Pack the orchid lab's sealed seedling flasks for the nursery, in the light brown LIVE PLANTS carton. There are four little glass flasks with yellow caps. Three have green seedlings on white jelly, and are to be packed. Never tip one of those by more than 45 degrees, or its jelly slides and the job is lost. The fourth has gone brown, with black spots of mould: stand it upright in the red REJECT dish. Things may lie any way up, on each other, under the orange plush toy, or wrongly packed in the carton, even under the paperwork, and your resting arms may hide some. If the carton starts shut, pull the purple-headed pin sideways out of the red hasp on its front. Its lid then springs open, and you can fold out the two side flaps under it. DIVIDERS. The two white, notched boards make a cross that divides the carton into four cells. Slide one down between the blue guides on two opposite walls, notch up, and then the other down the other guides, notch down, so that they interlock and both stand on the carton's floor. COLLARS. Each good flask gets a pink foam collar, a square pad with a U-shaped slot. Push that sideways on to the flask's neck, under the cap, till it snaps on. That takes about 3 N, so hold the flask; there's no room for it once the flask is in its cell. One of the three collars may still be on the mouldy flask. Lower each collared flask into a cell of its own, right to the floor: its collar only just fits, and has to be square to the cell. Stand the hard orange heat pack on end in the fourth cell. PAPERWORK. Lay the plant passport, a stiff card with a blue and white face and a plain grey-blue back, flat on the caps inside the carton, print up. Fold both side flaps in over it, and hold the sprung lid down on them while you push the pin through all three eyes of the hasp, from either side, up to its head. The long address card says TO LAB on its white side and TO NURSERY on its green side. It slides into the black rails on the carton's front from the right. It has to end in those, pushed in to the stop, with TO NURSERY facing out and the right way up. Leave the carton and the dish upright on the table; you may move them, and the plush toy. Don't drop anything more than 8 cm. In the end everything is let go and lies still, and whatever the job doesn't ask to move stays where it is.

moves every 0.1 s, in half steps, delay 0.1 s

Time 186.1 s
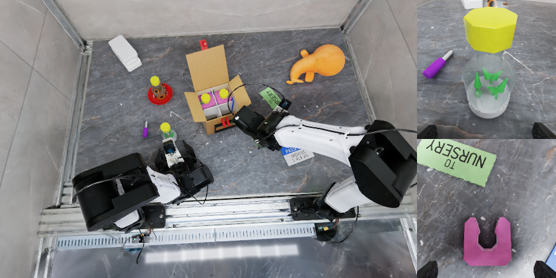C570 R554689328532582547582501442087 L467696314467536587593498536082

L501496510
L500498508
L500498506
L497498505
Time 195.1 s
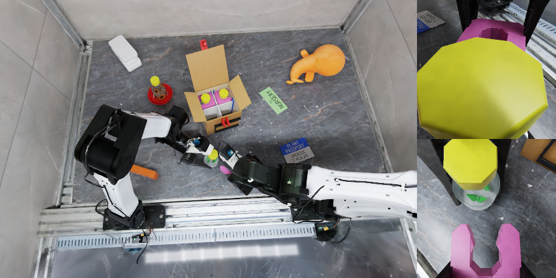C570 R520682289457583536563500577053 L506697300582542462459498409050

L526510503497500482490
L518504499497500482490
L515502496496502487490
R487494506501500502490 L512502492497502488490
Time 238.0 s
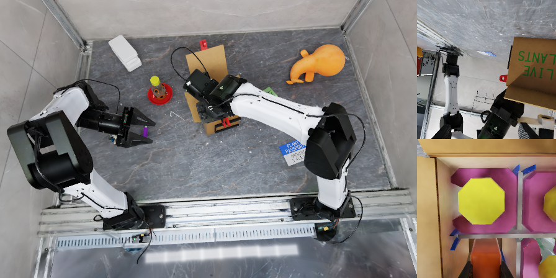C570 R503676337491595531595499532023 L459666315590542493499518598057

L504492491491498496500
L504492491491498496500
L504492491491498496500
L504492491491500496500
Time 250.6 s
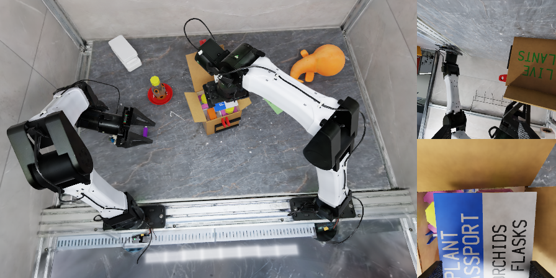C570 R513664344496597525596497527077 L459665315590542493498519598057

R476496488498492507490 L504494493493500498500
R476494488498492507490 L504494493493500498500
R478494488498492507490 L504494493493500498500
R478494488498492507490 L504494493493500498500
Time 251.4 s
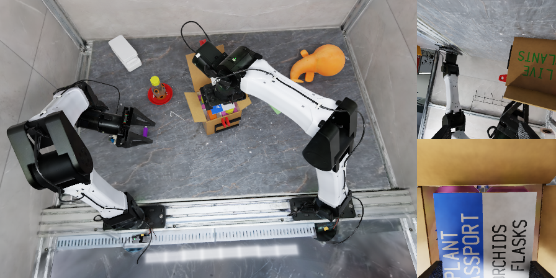C570 R510664342492597523595500531077 L459665315590542493498520598057

R499494504 L504494493495502497500
R501494504 L502494493495502497500
R501496504 L502494493493500498500
R502500501 L502494493493500498500
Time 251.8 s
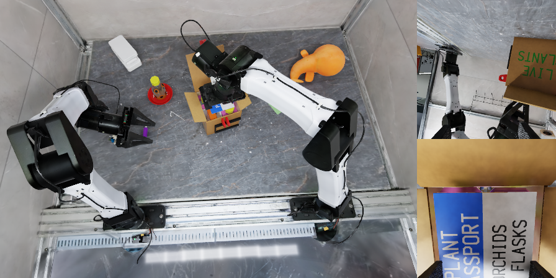C570 R509663343491597524595501531077 L459665315590542493498520598057

R504502501 L502494493493500498500
R504504499 L502494493493500498500
R504502501 L502494493493500498500
R504502499 L502494493493500498500
L502494491493500498500
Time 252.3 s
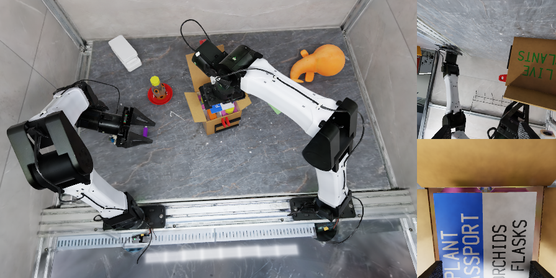C570 R509664343492597524595500531077 L459665315590542493498520598057

L502494491493500498500
L504494491493500498500
R502506499 L504494491493500498500
R502510501 L504494491493500498500
R502522501 L502494491493500498500
R502532501 L502494491493500498500
R501538502 L504494491493500498500
R497534503 L504494491493500498500
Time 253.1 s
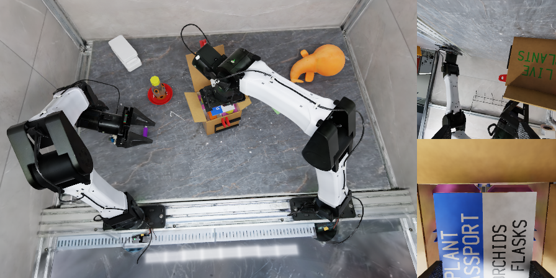C570 R510668342494597522595499531077 L459665315590542493498519598057

R495524505 L504494491493500498500
R495516505505500503490 L504494491493500498500
R495506505505500503490 L504494491493500498500
R499504502 L504494491493500498500
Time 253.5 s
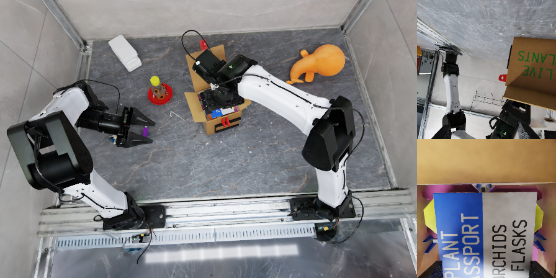C570 R509672343493597523595500531077 L459665315590542493498519598057

L502494491493500498500
L502494491493500498500
L504494491493500498500
R502502501 L504494491493500498500
R504502499 L504494493493500498500
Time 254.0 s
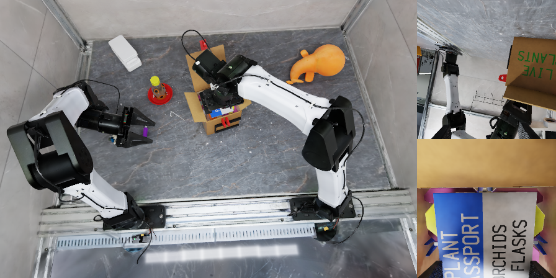C570 R509672343492597524595500531077 L459665315590542493498520598057

R505502496 L502494493495500497500
R505502496 L502494493
R505502496 L502492493
R503502497 L502492493493500498500
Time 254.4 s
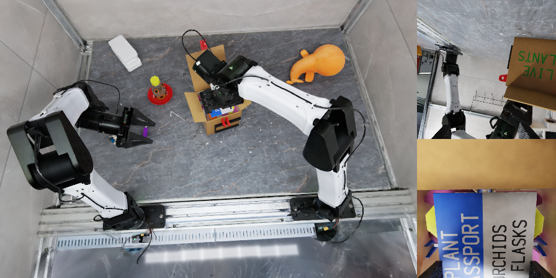C570 R509672343492597525595500531077 L459666315590542493498520598057

R503502495 L502492493495500497500
R503502497 L502492493495500497500
R505502496499500498514 L502492493495500497500
R503502497499500498511 L502492493493500498500
R503502497499500498509 L502492493493500498500
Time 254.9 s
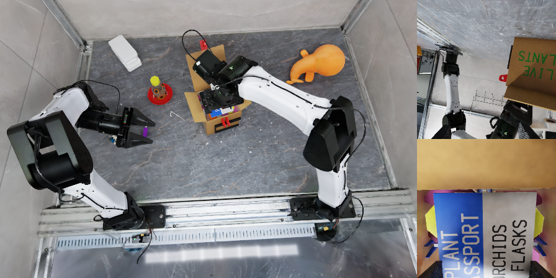C570 R510673342493597523595499531087 L459666315590542493498520598057

R497490503 L502492493493500498500
R497490505 L502492493493500498500
R495490505 L502492493493500498500
R501474502501500502500 L502492493493500498500
R504458499500500500500 L502492493493500498500
R507442496497500497500 L502492493493500498500
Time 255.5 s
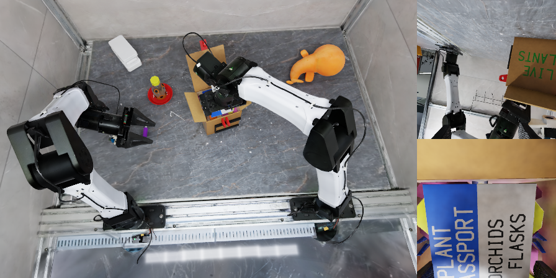C570 R510670342494597523595499531087 L459666315590542493498520598057

R508432491494500493500 L502492493493500498500
R506424498496496499460 L502492493493500498500
R504428507494494502460 L502492493493500498500
R514438513496472516460 L502492493493500498500
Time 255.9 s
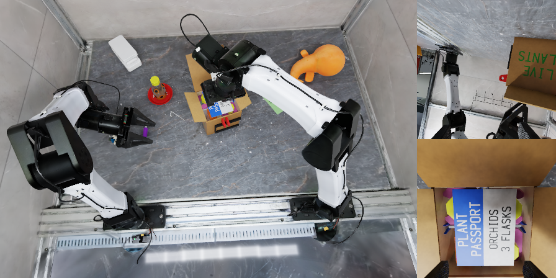C570 R510654343490596525594501533043 L459666315590542493498520598057

R521442523499452532460 L502492493493500498500
R544450525511428545462 L502492493493500498500
R546430531529410565483 L502492493493500498500
R552424514544402568500 L502492493493500498500
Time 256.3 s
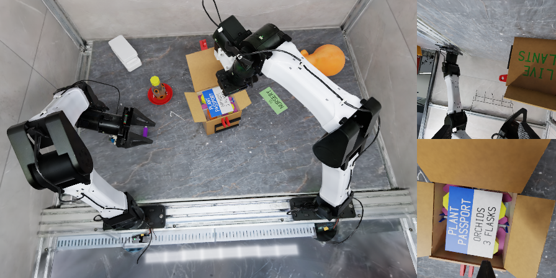C570 R521652346474595518585513552000 L459665315590542493498520598057

R547426505557400569500 L502492493493500498500
R535472492547400557500 L504494493493500498500
R527510486534400546500 L504494493493500498500
R518526491525400543500 L504494493493500498500
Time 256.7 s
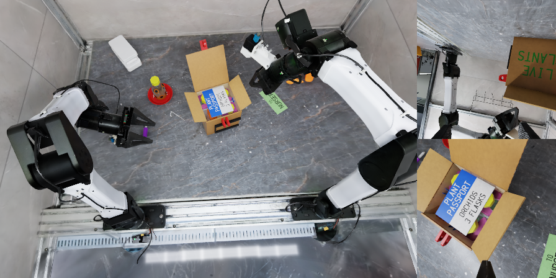C570 R537649347442580514548519586000 L459665315590542493498519598057

R519532486518402543500 L504494493493500498500
R523530487516410549500 L504494493493500498500
R528516490519418561500 L502494493493500498500
R535498505527436571500 L502494493493500498500
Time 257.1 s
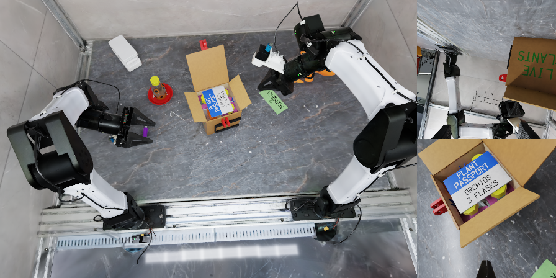C570 R545657349428569492507519598000 L459665315590542493498519598057

R540490518531454579500 L502494493493500498500
R524500518527472571500 L502494491493500498500
R506514515522482564500 L502494491493500498500
R460516507519490546500 L508494498511510503460
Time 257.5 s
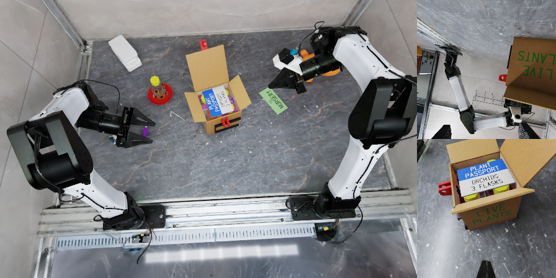C570 R552662353413549488489506599000 L459665315590542493498519598048

R426520504514494535500 L513494502529520506460
R411520500507498525500 L517498510560534512461
R407514503504500520500 L519502517584546518482
R415498501500504508500 L521508523604552520500
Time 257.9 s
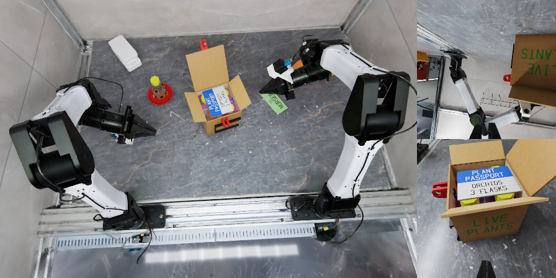C570 R542670351411544485484502599000 L462664314588545488510507599000

R421482502498506499500 L519516536617554523500
R421454502505508482500 L514526550627554524500
R421438500512508468500 L513532559634556524500
R429450491512508461500 L513532567636556524500
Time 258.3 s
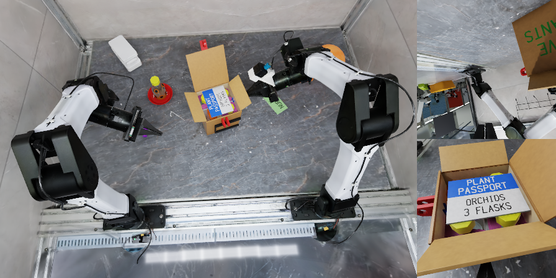C570 R528668349417555487485501599000 L467664312581557487539463584000

R436466487507506460500 L513528575640558525500
R451502489502506462500 L513520584642558524500
R464530490496506464500 L514514587644558524500
R477542492496506470500 L516508591645558521500
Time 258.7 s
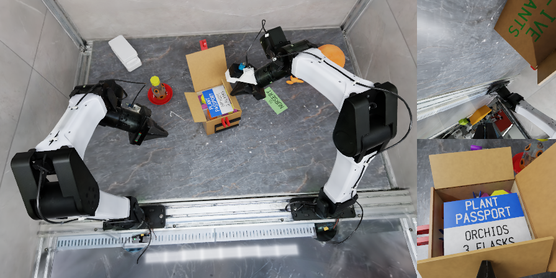C570 R520666347428569490484498599000 L470667313575566495559437550000

R480548495495506476500 L519502595647558520500
R485548500496504487500 L520496598649558520500
R488542503496504493500 L522488600651558519500
R490532503495502497500 L525480601651560519500
